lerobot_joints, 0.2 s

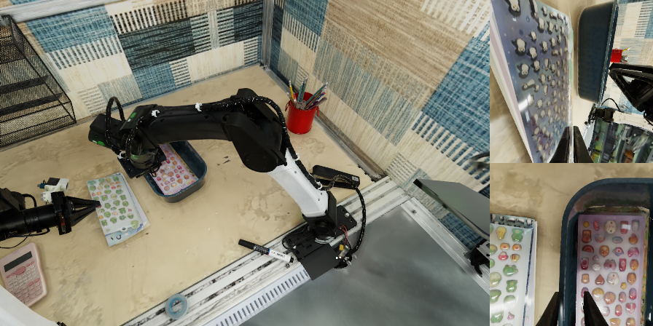R joints 48 126 108 -52 14 36, 373 47 88, 40 9 -91, 16 -99 -2, 25. L joints 10 118 69 -53 66 14, 342 205 60, 6 -91 -40, 3 -40 92, 4. Camera -136 7 701, 51 -28 -81, -49 -87 0
{"right_j1.pos": 48.4, "right_j2.pos": 125.6, "right_j3.pos": 108.4, "right_j4.pos": -51.8, "right_j5.pos": 14.3, "right_j6.pos": 35.8, "right_grip.pos": 27, "left_j1.pos": 9.5, "left_j2.pos": 118.0, "left_j3.pos": 69.2, "left_j4.pos": -53.2, "left_j5.pos": 66.4, "left_j6.pos": 13.9, "left_grip.pos": 5}

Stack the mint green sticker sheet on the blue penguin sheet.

{"right_j1.pos": 48.4, "right_j2.pos": 125.8, "right_j3.pos": 108.6, "right_j4.pos": -51.8, "right_j5.pos": 14.6, "right_j6.pos": 36.0, "right_grip.pos": 26, "left_j1.pos": 9.5, "left_j2.pos": 117.7, "left_j3.pos": 69.2, "left_j4.pos": -54.1, "left_j5.pos": 67.0, "left_j6.pos": 14.1, "left_grip.pos": 0}
